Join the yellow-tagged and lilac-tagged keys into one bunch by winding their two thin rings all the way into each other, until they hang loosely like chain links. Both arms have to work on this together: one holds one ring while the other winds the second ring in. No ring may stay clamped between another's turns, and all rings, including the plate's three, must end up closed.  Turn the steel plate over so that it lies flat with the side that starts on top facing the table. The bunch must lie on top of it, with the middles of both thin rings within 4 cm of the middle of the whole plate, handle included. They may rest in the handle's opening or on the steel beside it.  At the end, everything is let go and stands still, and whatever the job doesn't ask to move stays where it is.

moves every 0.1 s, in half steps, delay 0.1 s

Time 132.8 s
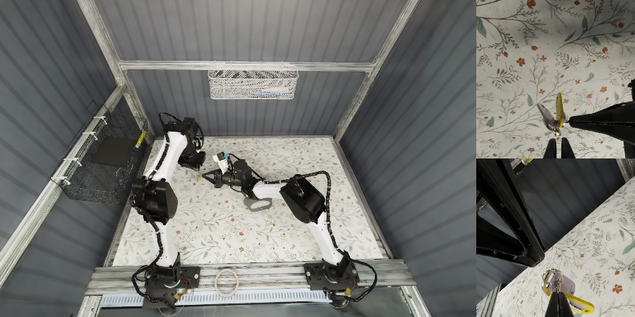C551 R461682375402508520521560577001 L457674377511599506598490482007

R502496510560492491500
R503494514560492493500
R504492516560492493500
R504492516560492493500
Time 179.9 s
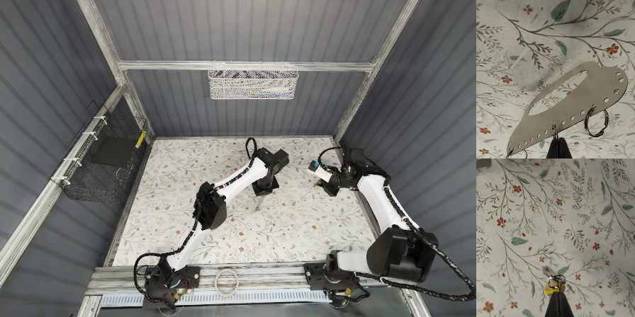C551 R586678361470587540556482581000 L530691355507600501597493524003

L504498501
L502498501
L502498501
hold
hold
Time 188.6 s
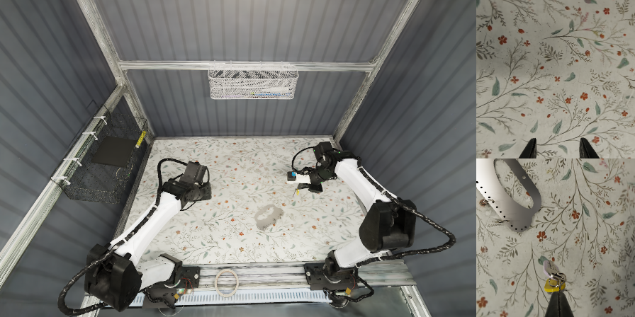C551 R567684359463592509497489599000 L464681353513586550598482504036

R457510470488462503500 L426500510533506518500
R457510468486462503500 L424502509532504521500
R459510467486462503500 L428500508533504523500
R461508469486466503500 L434500508530504521500
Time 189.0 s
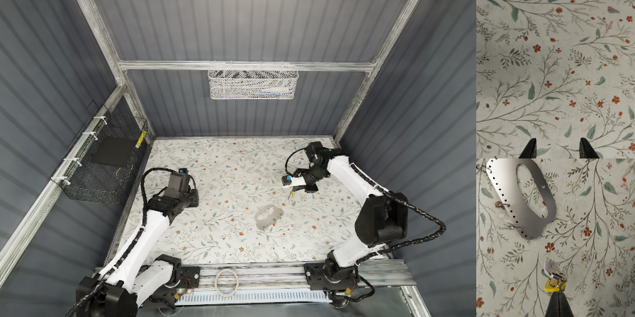C551 R561686357463593500479491597000 L451683350506580560600491502036

R470508470488472503500 L450496515525504518500
R466508465486470503500 L475490523519506512500
R466508463486466503500 L493488529514506507500
R464508464484466504500 L499490527511504503500
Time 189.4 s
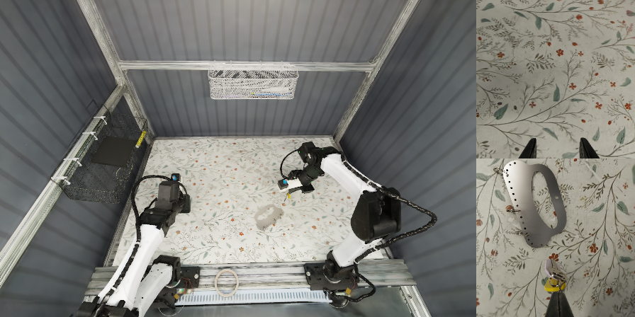C551 R557687355464593493465493593000 L443684348500575566600499501036

R473506468486474503500 L500490525511502501500
R478504469486478503500 L500492523508502500500
R480504470486480503500 L500492523508502500500
R478504470486480503500 L499494521508500500500
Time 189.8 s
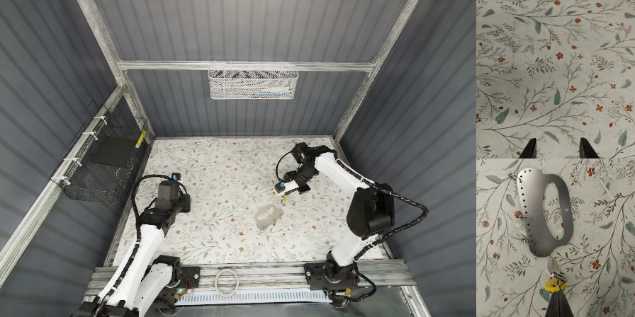C551 R553688353465593487453495588000 L443683349500574568600500500036

R480506468484480504500 L502494516506500499500
R480506468484480504500 L502496510
R480504468484480504500 L501496504
R484502471486486503500
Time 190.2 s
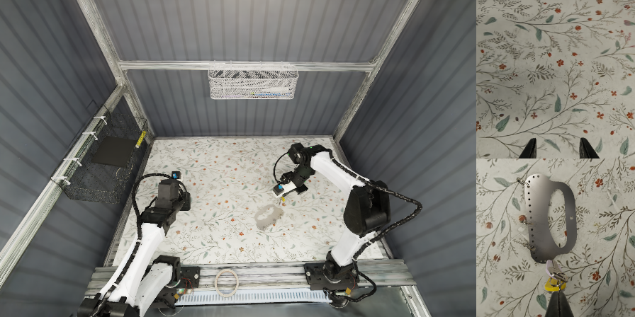C551 R550688352466592482445496584000 L443683351500572570600501500036

R489502472486490501500
R494500475488496501500
R494500477488496501500
R494500477488496501500
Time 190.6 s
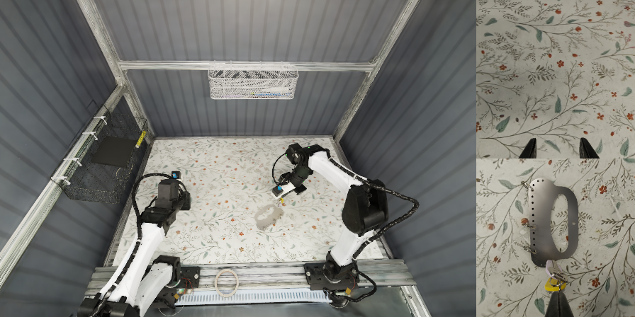C551 R549689351466592480442497582000 L443683351499572570600501500036

R497500478488498501500
R495500481488498503500
R497500486492498502500
R498500492
